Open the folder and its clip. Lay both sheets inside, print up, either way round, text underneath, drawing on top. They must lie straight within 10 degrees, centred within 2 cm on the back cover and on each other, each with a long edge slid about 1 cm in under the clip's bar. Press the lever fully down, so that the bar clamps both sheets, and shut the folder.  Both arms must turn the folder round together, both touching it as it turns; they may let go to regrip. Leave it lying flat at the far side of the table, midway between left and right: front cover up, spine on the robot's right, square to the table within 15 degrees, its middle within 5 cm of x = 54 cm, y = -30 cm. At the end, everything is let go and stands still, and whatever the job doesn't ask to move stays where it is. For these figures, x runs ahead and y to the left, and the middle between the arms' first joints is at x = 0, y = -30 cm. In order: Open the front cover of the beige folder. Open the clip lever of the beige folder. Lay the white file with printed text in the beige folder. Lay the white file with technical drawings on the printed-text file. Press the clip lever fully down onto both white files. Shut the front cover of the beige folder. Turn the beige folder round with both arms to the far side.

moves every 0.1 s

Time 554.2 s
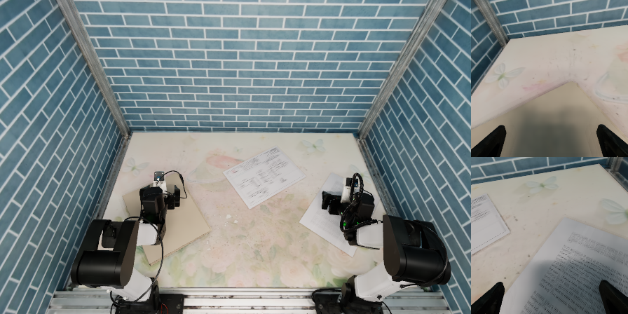C551 R600711381502546589599509493092 L433705386485540590598515509093

R485499500497498503488 L497500494498499498460
R470498500494495506488 L495500488496499495460
R458495500491494509493 L494499483494498493460
R467492501494496508500 L495498486496499493460
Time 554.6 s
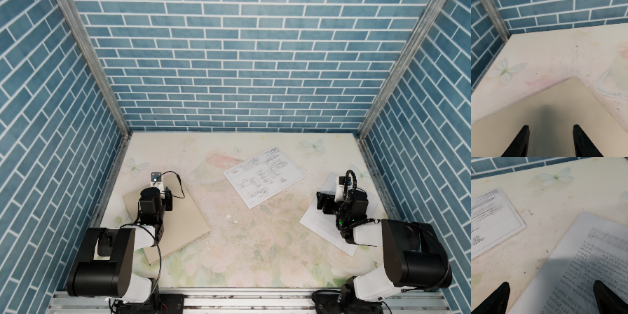C551 R592710382494550586599513499081 L431704383485543589599513510035

R468494500492497509500 L496502485494499492460
R466499497489497510500 L495507482492499491475
R457498498488495511500 L494506479491498491493
R467496498492496508500 L497504484494499492500
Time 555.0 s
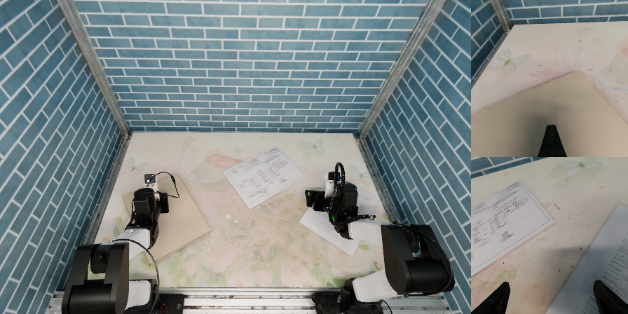C551 R580709382484557581597522504081 L429703379486549586599507512000

R468496497491497509500 L498506483493499492500
R465496496490496509500 L497507482492499491500
R456493498489495511500 L495505479492499491500
R466493499492496509500 L497503484494499492500
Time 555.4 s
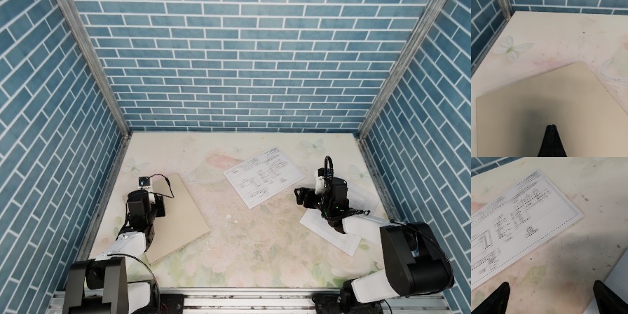C551 R569707383475561575595530507081 L427704374488555583599501514000

R466497497490496509500 L498504484493500492500
R462502495488495510500 L498504483492500491500
R453501495487493511500 L496501482493499490500
R463501495489495509500 L498497488495500492500
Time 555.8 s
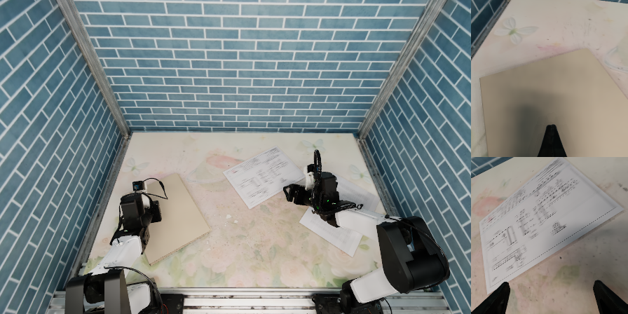C551 R557706383466564569592539509081 L425706368490562578598495517000

R464500495489495509500 L499496489495500492500
R461500495488495510500 L498495488495500492500
R453499496487493511500 L496494485495499491500
R463499495490494509500 L498493489496500493500
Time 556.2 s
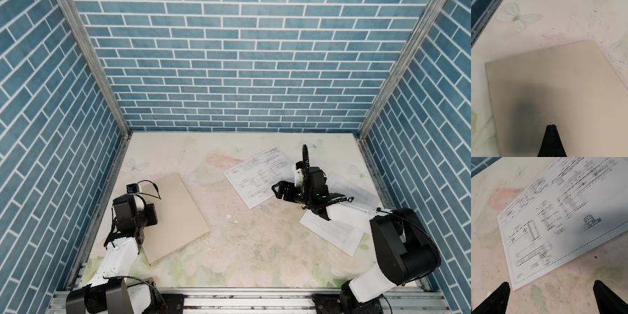C551 R546706383457566561587547510081 L423706364493567574598489519000

R463499494489494509500 L499495489496500492500
R461499494488494510500 L499496487495501491500
R452498495487492511500 L496495484494500491500
R462498494490493509500 L499493489496501493500
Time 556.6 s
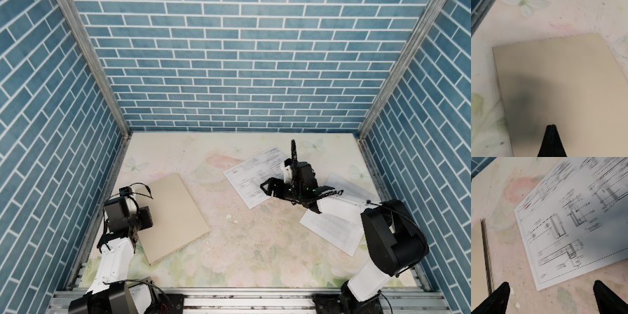C551 R534705384447567552582556511081 L420706359496572570596483524000

R462498493489494509500 L501494489496502493500
R460498493488493510500 L501495486495502492500
R452497494487492511500 L497495483494501492500
R462498493489493509500 L500493488496502494500
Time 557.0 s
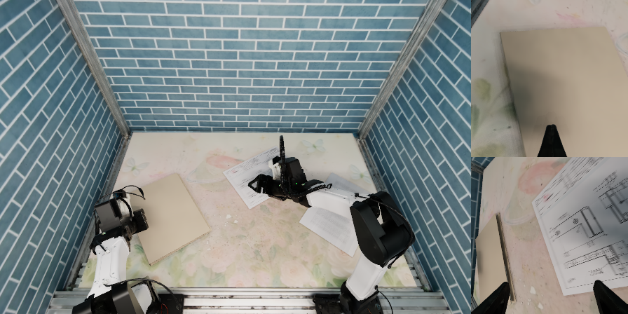C551 R522704384439566543576564511081 L418706355499576565594478527000

R462498491489493509500 L502494488496503493500
R460497492488493509500 L502495486495503492500
R452496493487491511500 L498495483495501491500
R462497492489493509500 L501496487496502493500
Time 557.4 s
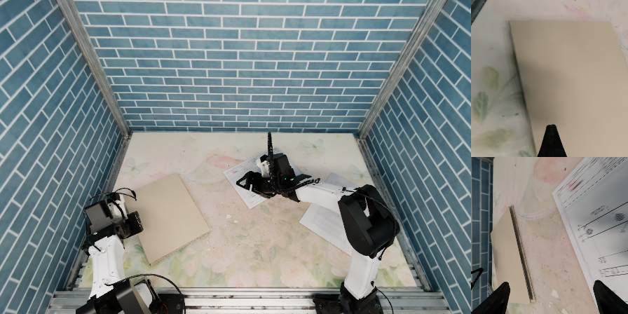C551 R510703385430563534570571510081 L416706351502579562591473530000

R462498491488493509500 L504499487495503492500
R460497491488492509500 L505500486494503492500
R452495493487491511500 L502500485494502491500
R462497491489492508500 L503499488496502492500
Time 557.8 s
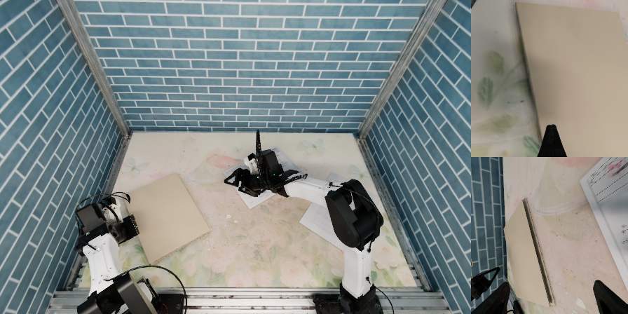C551 R498702385423559525562578508081 L415707346507582557589469533000

R463498489488492508500 L505500488495502491500
R461498489488492509500 L506501487495502491500
R454497490487491510500 L504502486494502490500
R451501486487491510500 L505505484493501488500
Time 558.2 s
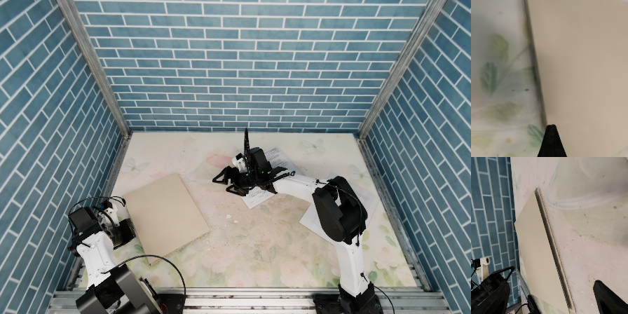C551 R486701385417554515555583504081 L414709342512585552586465537000

R452502485488491510500 L506507483492501487500
R463501486490493508500 L508505486494502489500
R468503487493494507500 L510506486494502489500
R473503488496495506500 L510506487495501489500
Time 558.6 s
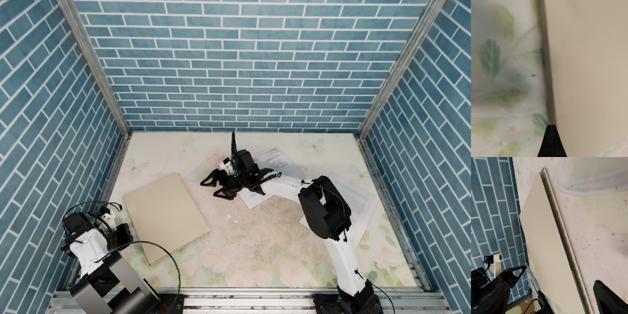C551 R476704382414550506550586498081 L414712338519587545582461541000

R474503488497496505500 L509507488495501489500
R479502490498496504500 L509503491497501491500
R482502491499497504500 L509502493497501492500
R485501493500498504500 L509501494498501492500
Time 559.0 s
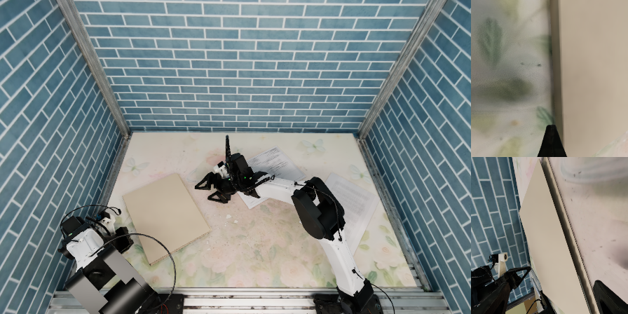C551 R471706379413549503549587497081 L414715335523588541580459544000

R487502492500498503500 L509502494497501491500
R487504492500498502500 L509502494497501492500
R488507491 L508500494498501492500
R489509492 L508500494498500493500
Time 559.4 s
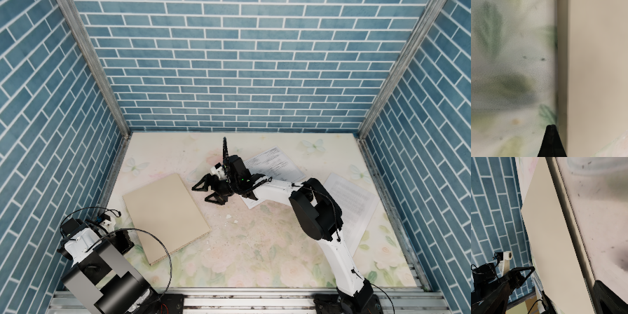C551 R468707378412547502547588498081 L414717334526588539578457546000

R490509493 L507500494498500492500
R492507495 L508499496498501493500
R494506496 L509498496499501494500
R495505497 L508496498500501495500
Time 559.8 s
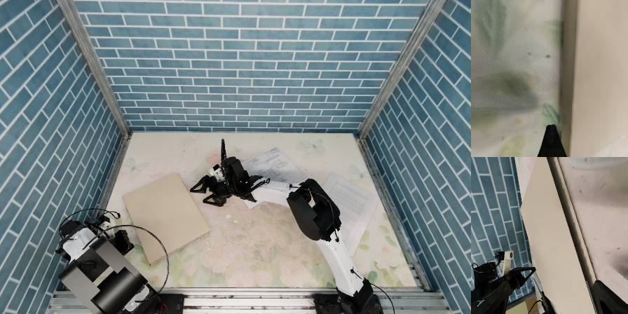C551 R467708377412547502547588498081 L414718333527589538577456547000

R496505497 L508495498500501495500
R496505497 L508495498500501495500
R496505497 L508495498500501495500
R497505497 L507496499500501496500
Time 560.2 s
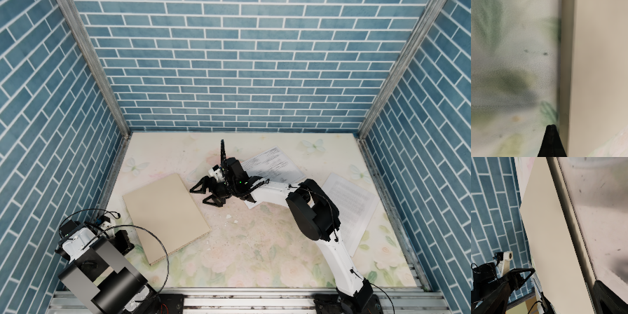C551 R466709376412547502547588498081 L415717333529588537576455546000

R498502498 L505497499500500497500
L503499499
L502499500
hold
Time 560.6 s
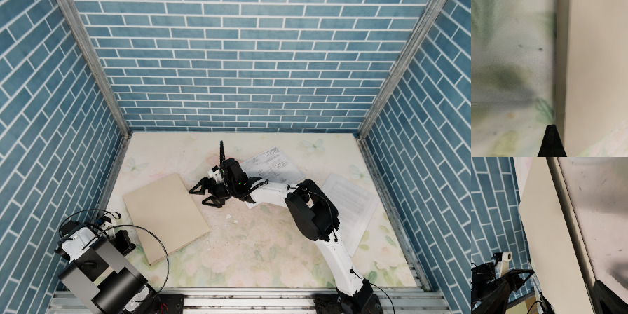C551 R466709376412547502547588498081 L416717332531587537575453546000

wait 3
R497500499 L501502501
R495500498 L503504501
R492501497 L505506500
R493500498 L505506500
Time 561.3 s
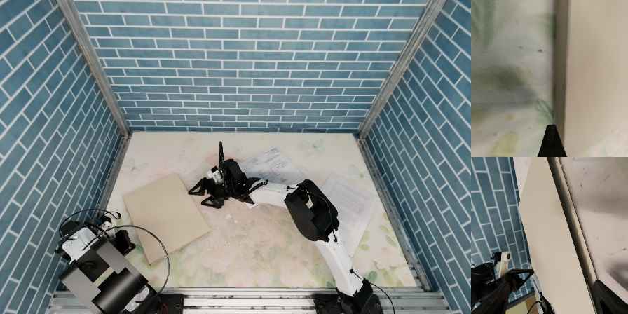C551 R465709375412547502547588498081 L416717332531587538575453546000

R492500499 L506507499
R491500500501499501500 L506508500
R491499500 L506509499
R491501499 L505510500
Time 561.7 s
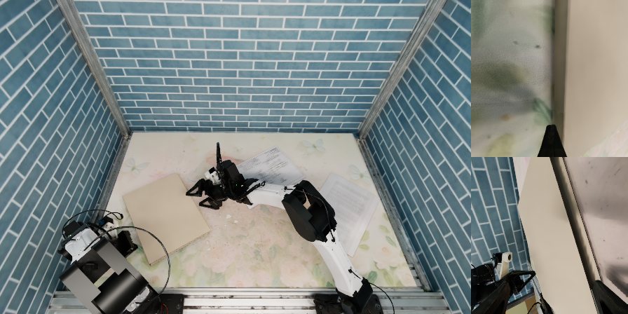C551 R463710375412547501547588498081 L418718332531587537575453546000

R493503499 L504510500
R493504500 L504510500
R494504500 L505511500
R494504500 L505511500
